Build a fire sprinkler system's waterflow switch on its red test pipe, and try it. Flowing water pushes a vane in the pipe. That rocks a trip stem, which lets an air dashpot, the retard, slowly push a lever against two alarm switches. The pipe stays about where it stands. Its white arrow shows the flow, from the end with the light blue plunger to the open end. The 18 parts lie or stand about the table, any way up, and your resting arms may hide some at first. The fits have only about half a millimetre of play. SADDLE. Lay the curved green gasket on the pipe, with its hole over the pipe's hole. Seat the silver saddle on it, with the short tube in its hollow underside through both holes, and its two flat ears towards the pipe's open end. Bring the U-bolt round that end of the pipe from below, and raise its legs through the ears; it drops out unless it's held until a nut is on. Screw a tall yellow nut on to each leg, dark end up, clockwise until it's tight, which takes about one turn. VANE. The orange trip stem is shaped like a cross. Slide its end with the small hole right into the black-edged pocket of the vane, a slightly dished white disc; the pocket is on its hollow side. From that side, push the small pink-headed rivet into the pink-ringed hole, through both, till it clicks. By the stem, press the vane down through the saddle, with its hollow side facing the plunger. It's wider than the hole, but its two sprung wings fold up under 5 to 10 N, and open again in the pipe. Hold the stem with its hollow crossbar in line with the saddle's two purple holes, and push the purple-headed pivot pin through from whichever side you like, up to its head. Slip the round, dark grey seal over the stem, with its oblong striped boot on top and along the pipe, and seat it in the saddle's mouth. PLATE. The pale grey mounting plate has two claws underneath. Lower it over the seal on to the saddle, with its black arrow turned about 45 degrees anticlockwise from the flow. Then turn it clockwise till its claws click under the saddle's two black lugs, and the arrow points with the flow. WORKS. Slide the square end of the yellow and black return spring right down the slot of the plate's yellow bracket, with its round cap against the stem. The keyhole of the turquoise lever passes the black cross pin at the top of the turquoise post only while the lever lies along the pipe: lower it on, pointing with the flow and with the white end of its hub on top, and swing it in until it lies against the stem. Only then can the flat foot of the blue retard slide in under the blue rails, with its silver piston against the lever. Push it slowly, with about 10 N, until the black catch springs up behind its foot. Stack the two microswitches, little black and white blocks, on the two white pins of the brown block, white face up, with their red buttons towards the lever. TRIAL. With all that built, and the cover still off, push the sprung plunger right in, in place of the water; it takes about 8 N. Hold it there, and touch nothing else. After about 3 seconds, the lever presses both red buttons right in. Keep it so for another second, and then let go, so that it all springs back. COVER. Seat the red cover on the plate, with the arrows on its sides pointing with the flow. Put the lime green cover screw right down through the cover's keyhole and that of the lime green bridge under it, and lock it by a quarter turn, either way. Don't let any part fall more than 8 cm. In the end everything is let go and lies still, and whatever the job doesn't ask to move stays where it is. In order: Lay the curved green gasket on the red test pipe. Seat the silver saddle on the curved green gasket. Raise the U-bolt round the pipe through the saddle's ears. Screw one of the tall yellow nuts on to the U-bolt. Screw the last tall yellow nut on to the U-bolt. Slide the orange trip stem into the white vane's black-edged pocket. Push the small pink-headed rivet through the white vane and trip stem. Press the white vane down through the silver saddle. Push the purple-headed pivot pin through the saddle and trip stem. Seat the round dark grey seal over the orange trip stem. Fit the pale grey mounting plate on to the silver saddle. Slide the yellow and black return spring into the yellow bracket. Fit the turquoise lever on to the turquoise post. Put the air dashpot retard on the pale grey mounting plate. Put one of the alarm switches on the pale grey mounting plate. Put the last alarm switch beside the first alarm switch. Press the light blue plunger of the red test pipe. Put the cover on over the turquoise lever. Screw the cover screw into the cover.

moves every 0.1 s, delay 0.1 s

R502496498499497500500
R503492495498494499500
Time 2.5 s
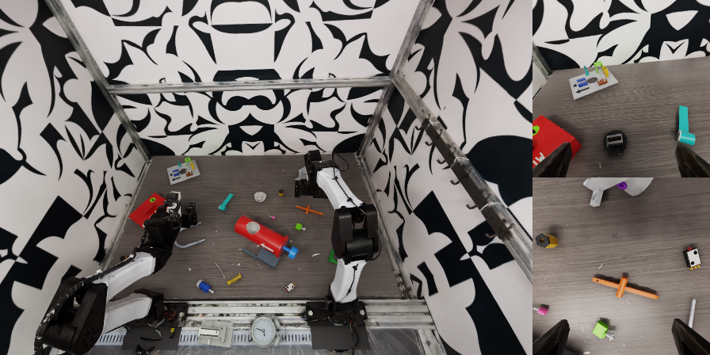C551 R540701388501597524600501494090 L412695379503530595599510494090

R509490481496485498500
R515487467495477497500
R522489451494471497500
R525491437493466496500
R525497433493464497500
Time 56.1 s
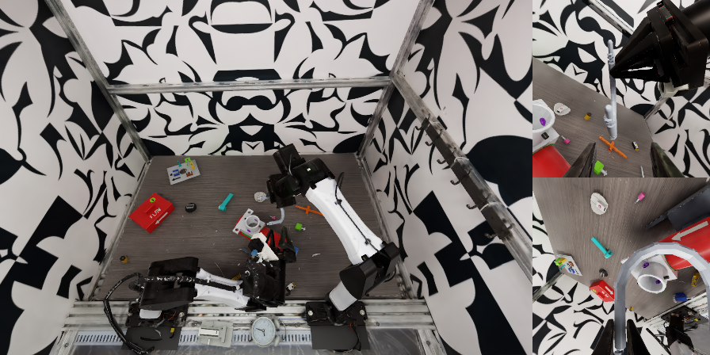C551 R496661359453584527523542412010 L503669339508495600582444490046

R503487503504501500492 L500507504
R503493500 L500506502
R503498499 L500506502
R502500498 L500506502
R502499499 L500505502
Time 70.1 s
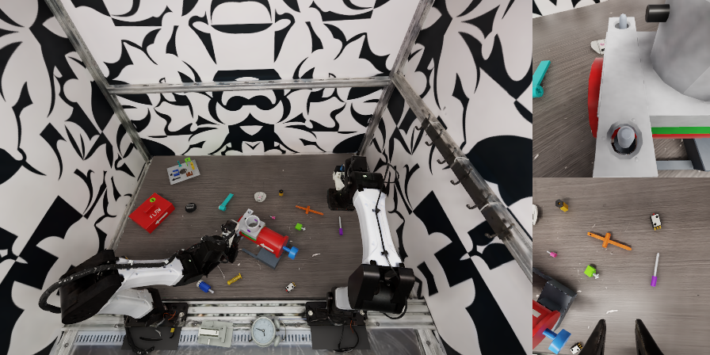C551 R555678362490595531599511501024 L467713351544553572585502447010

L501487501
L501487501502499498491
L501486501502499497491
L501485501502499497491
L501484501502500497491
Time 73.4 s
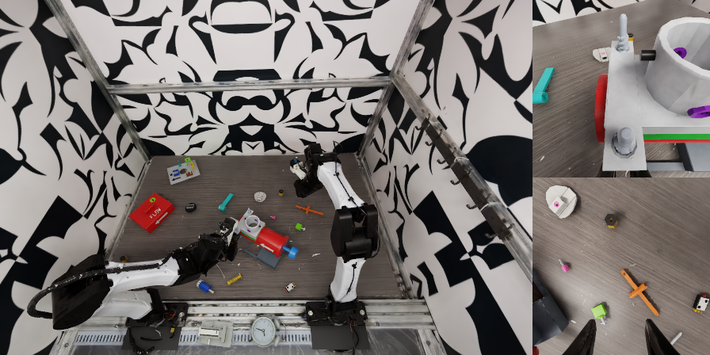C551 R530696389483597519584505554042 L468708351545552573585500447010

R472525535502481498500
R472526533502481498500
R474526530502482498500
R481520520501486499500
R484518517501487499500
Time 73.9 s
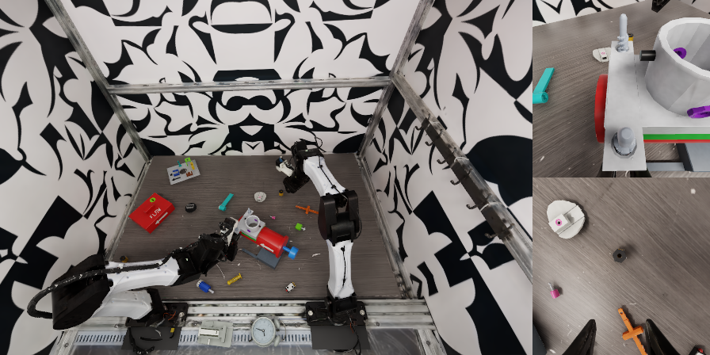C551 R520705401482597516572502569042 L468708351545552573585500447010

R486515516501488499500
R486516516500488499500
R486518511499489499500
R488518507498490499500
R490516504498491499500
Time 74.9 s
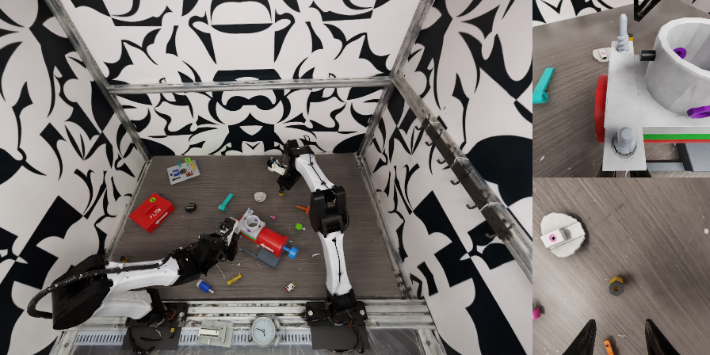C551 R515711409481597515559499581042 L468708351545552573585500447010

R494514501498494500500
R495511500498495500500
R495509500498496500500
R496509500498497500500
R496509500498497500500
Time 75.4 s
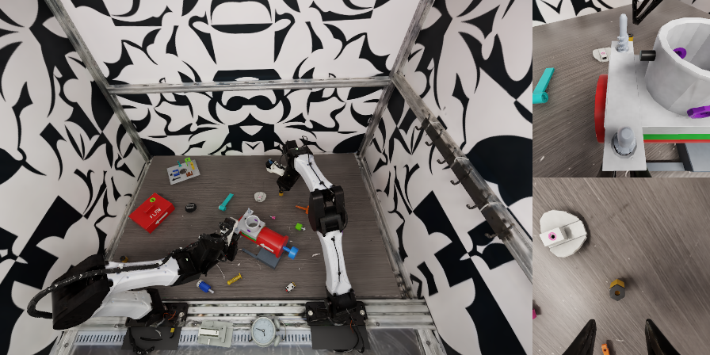C551 R514712409481597514556499583042 L468708351545552573585500447010

R496509499498497500500
R497506499
R498501500
R499498501
R500498501
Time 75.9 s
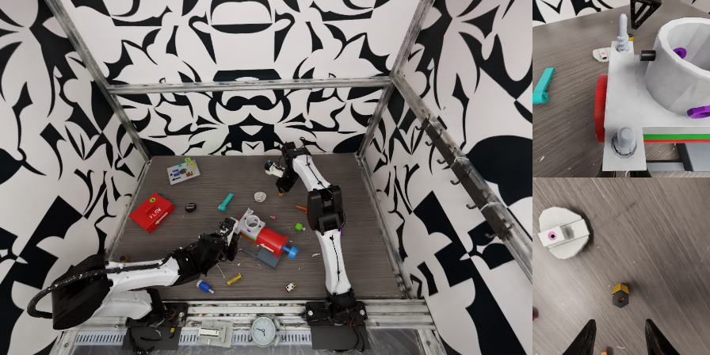C551 R513715409480597511553501585042 L468708351545552573585500447010

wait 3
R500507501
R498513501
R497520502
R496525501500499500500
R496524501
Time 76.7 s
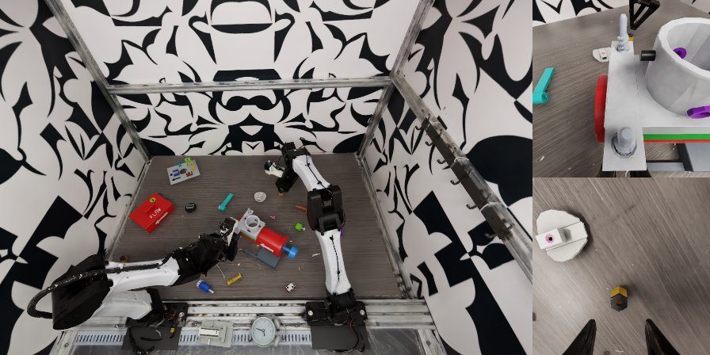C551 R512716410480597512553500585042 L468708351545552573585500447010

R496521502
R497518503
R498516503
R498515501
R498515501
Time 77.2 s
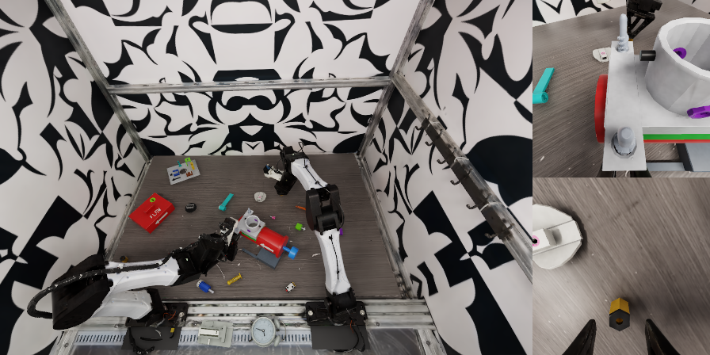C551 R511722410480597512552500585042 L468708351545552573585500447010

R498515500
R498516500
R499514499
R499512499
R500509498
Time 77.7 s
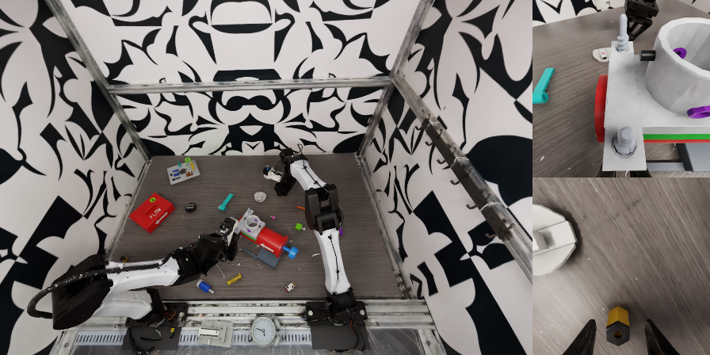C551 R511725411480597513552500585042 L468708351545552573585500447010

R500508498
R500507498
R500506498
R500506498499500499460
R500505498499500499460
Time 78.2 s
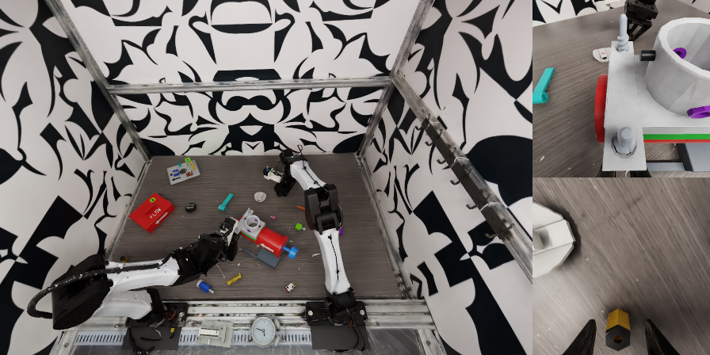C551 R511726411480597512552500585031 L468708351545552573585500447010

R500502499500500499481
R500502500500500500483
R500502500500500500483
R500502500500500499483
R500502499
R500502500
R501502499
R501502499
R501502499
R501502499
R501502499
R501502499
R501502499
R501502499
R501502499
R501502499
R501502499
R501496499
R501490499
R500475497
R498460495499499499490
R493441489500498500490
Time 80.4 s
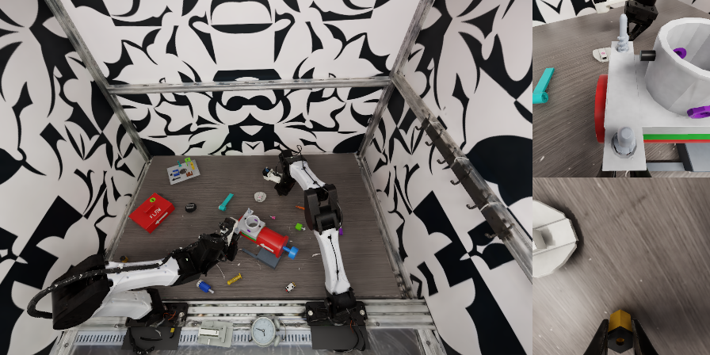C551 R510725410480597511551501586019 L468708351545552573585500447010

R490429484501497501490
R487427471500497500490
R483420464501496500490
R489429473503498501490
R487426472504499502490
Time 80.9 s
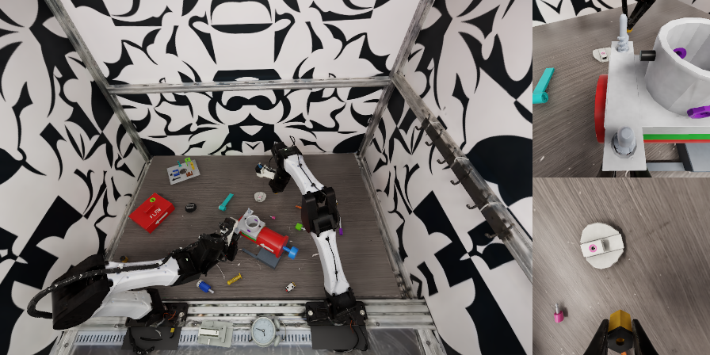C551 R503710403481598507546503589019 L468708351545552573585500447010

R487428468504499502490
R481428460503499502490
R488438468504500502490
R484436464504499502490
R487443466504500502490
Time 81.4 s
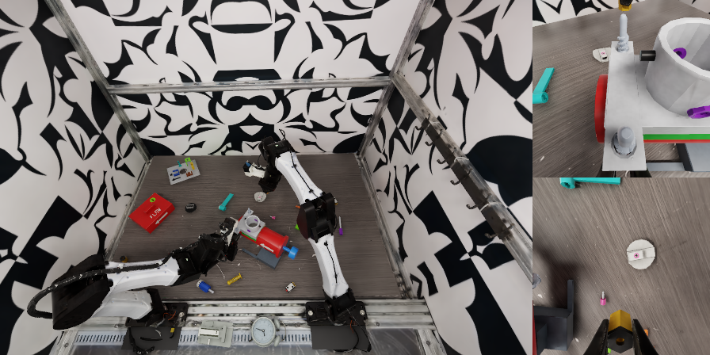C551 R493694392480598505540503592019 L468708351545552573585500447010

R486445464504500502490
R488448463504500502490
R485451461504499502490
R485455463505499503490
R487460467505500503490
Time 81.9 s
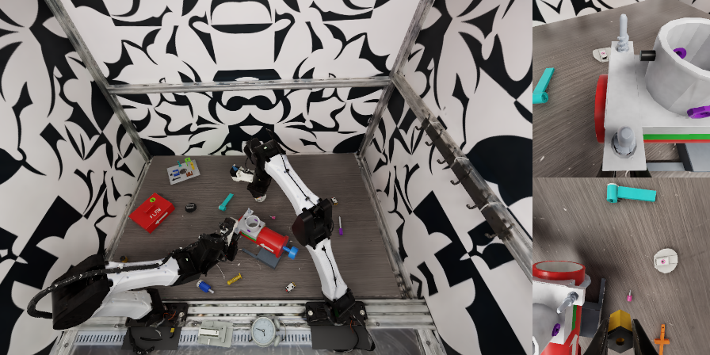C551 R484685379480598504535504594019 L468708351545552573585500447010

R494465475505501503490
R498476482505502503490
R501485487504502503490
R500487490505502503490
R497483494507501505490
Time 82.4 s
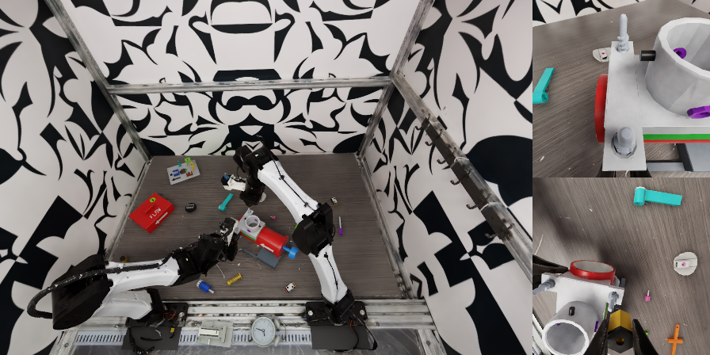C551 R479684369482598501532505594019 L468708351545552573585500447010

R496480496507501506490
R499476499507501506490
R500477501507502506490
R502479501506502505490
R502481500506501505490
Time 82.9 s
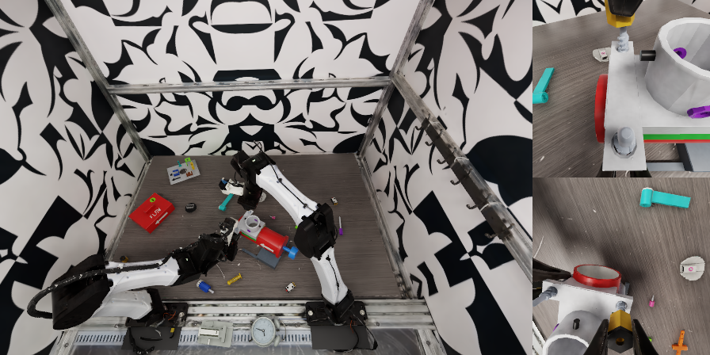C551 R477687367481598502531504595019 L468708351545552573585500447010

R502481501506501505490
R502478500506501505490
R502475501506501505490
R502473501506501505490
R503473501506501505490
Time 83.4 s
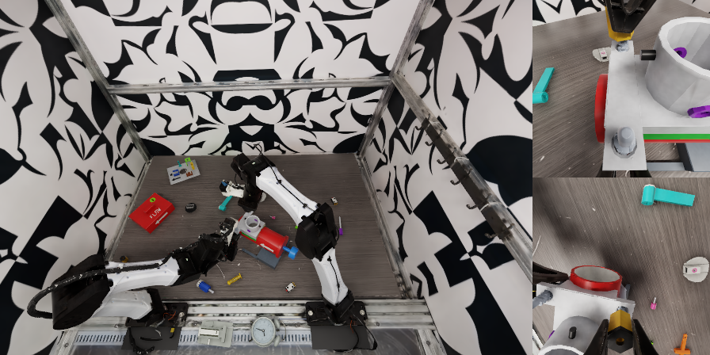C551 R477689367481598502531504595019 L468708351545552573585500447010

R503473500506501504490
R503473500506501505490
R503476500505501504490
R502483501504501503490
R501494502
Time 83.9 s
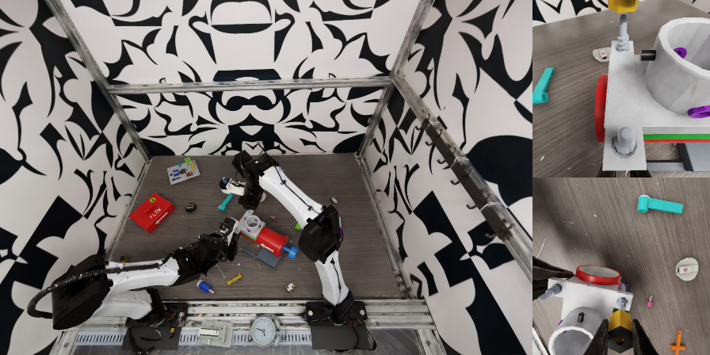C551 R478683367477597507531501595019 L468708351545552573585500447010

R500501503
R500503503
R500502502
R499502502
R499502501
R499502501
R499503501
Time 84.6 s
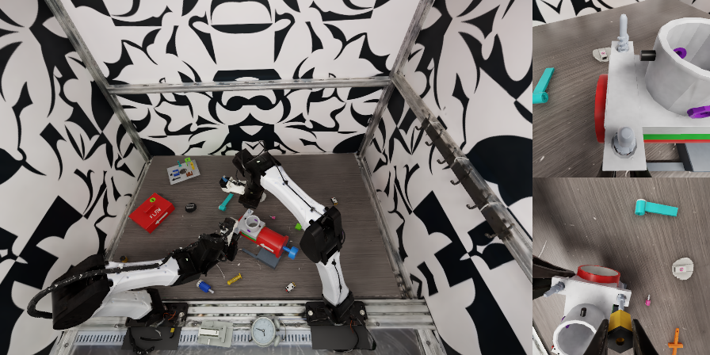C551 R478682367477597508532500595019 L468708351545552573585500447010

R499503501
R499503501
R500504501
R500504500
R500504500
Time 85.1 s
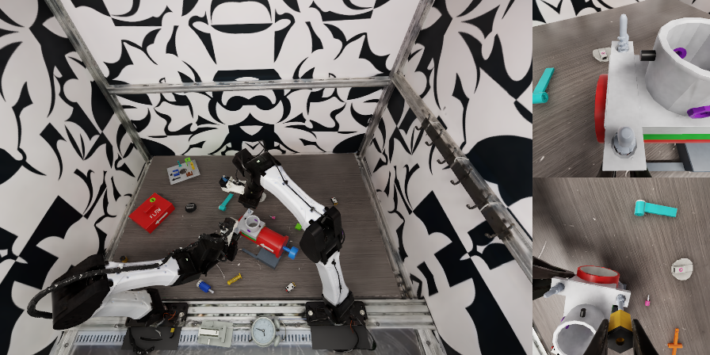C551 R478682367477597508532500595019 L468708351545552573585500447010

R500502500
hold
hold
hold
hold
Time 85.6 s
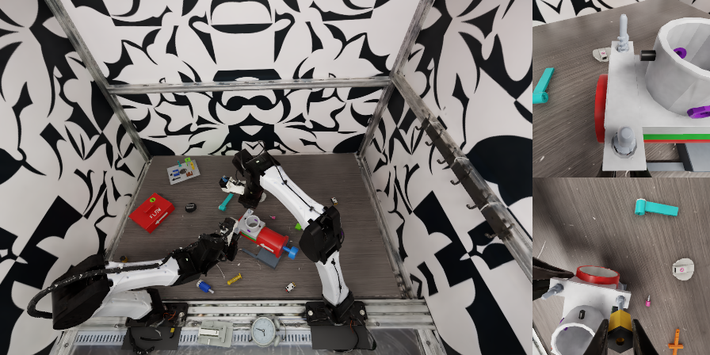C551 R477682367477597508532500595019 L468708351545552573585500447010

hold
R500502499
R500503499
R500504500
R501505499
R501506499
R501506498
R501505498
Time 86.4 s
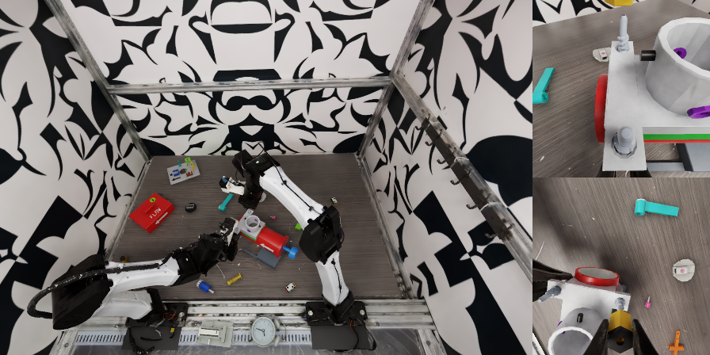C551 R477684367477597508532500595019 L468708351545552573585500447010

R502504499
R502503499
R503502500500501500490
R502502499
R502502498
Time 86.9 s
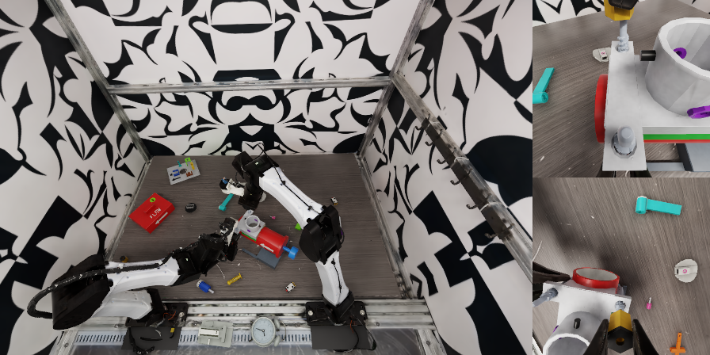C551 R477686367477597507532500595019 L468708351545552573585500447010

R502503498
R502502498
R502502499
R502502498
R502503498
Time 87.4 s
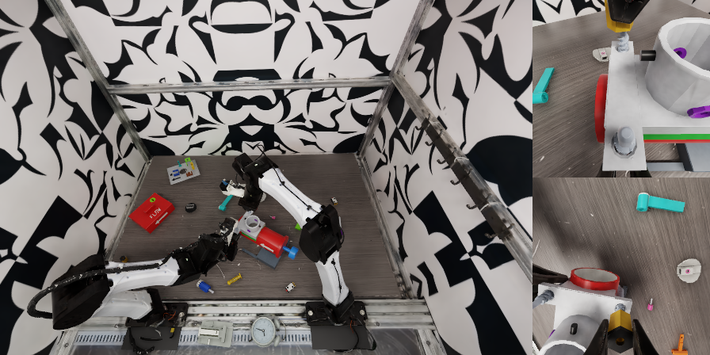C551 R477688367478597507532501595019 L468708351545552573585500447010

R502503499
R502500499
R502499499
R502500499 L501498501
R502501499 L501498501
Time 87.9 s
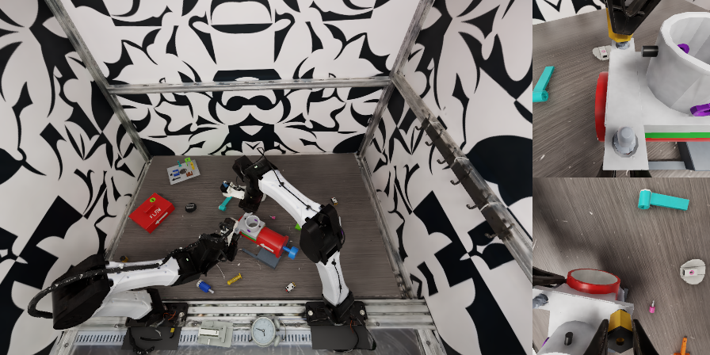C551 R477690367478597506532501595019 L467709351545552573585500447010

R502501499 L501498500
R502500499 L501497500
R502500499 L501497501
R502500499 L501497501
R502500499 L501497501
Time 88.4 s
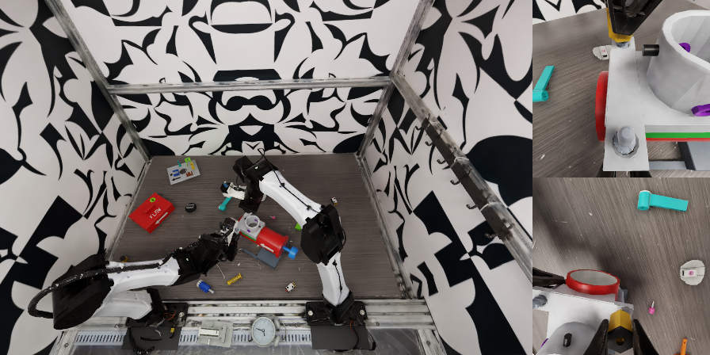C551 R477691367477597507532500595019 L467709351544553573585500448010

R502500499 L501497500
R502500499 L501497501
R502500499 L501497501
R502500499 L501497501
R502500499 L501497501
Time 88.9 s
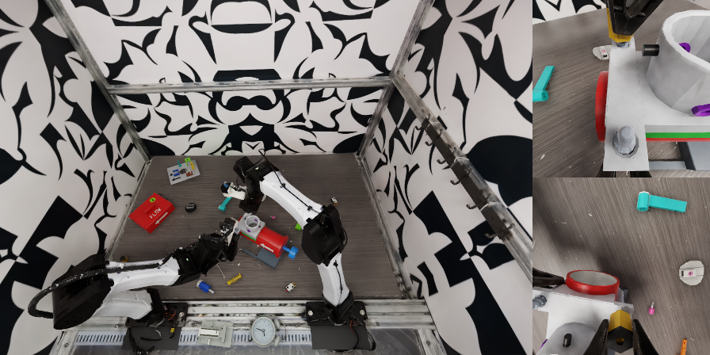C551 R477691367477597508532500595019 L467709351544553573585500448010

R502500499 L501497501
R502500499 L501497501
R502500499 L501498501
R501500498499503499507 L501497501
R500500498499505499500 L501497501
R499499498499511500500 L501498500
R498498498500515500500
R499498499500518500500
R499498500500520500500
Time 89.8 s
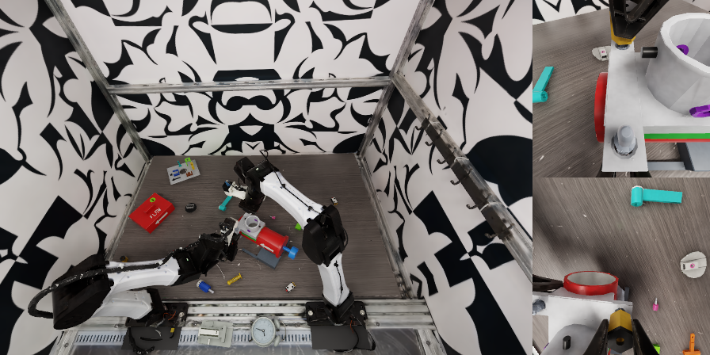C551 R478691367478597509542501591019 L468708351545552573585500447010

R499498500501521500500
R499498500501521500500
R499498500501521500500
R499498500500521500500
R499499500500521500500
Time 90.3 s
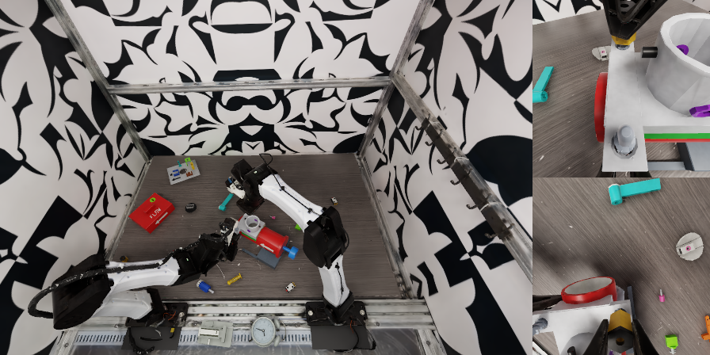C551 R478691367481597514563501577019 L468708351545552573585500447010

R499499500500522500500
R499499500501519500500
R500498500501516500500
R499498500501510500500
R499498499501506500500
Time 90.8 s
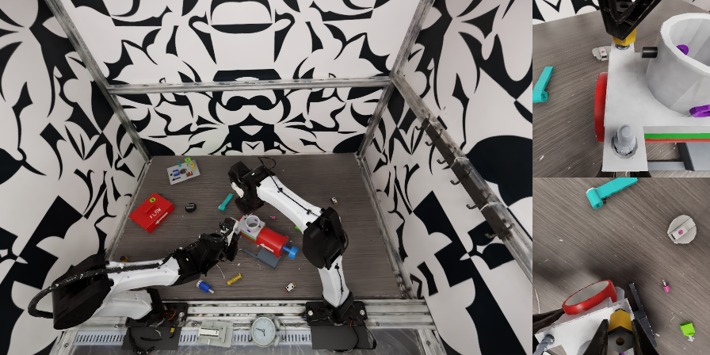C551 R478691367485597517579502561019 L468708351545552573585500447010

R499498499501503499500
hold
hold
R499498499
hold
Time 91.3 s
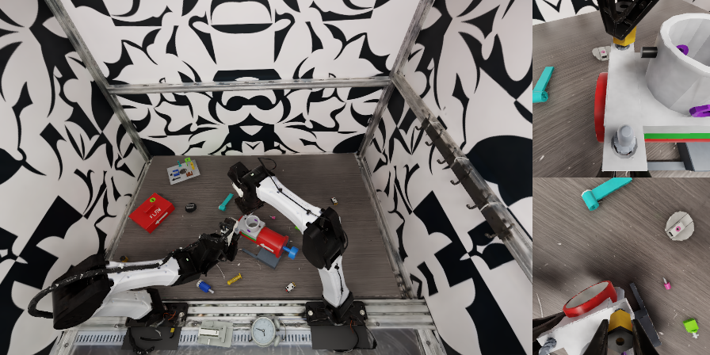C551 R478691367485597518582502557019 L468708351545552573585500447010

hold
hold
hold
hold
hold
